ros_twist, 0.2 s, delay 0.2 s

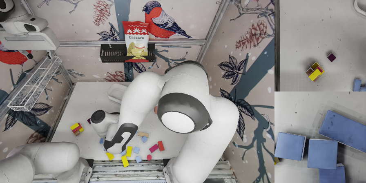R 167 120 100, 3 0 -100, 97 24 3, 29. L 339 353 578, -3 0 -100, -1 -100 0, 78. Camera -120 -58 881, 65 0 -76, -1 -100 0

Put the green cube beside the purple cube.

right_twist: {linear: {x: 0.000, y: 0.000, z: 0.000}, angular: {x: 0.01, y: -0.01, z: 0.00}}
right_gripper: {position: 0.023}
left_twist: {linear: {x: 0.000, y: 0.000, z: 0.000}, angular: {x: 0.00, y: 0.00, z: 0.00}}
left_gripper: {position: 0.078}
